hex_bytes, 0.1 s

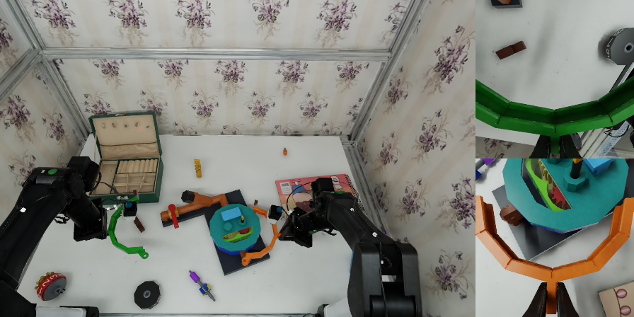R 148 788 367, -57 82 6, 17 5 98, 9. L -353 707 332, 5 100 0, 32 -2 -95, 9. Camera 867, 1 76 65, 100 -2 0

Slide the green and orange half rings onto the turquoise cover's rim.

80580080C8097F67F5FFF8B480480280B803841FFF
